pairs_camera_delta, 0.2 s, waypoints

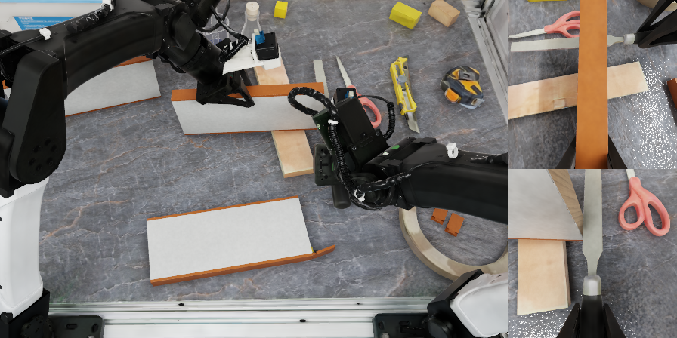R 141 -20 791, -5 -14 99, 100 -3 5, 20. L -12 -125 786, 61 39 69, 0 87 -49, 22. Camera 727, 2 -50 -87

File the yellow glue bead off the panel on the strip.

R: position x=+5 y=+21 z=-15 rotation rx=-4.3 ry=-0.3 rz=-1.5 grip=-20 | L: position x=-11 y=+21 z=+18 rotation rx=-4.1 ry=-3.9 rz=+1.3 grip=-22
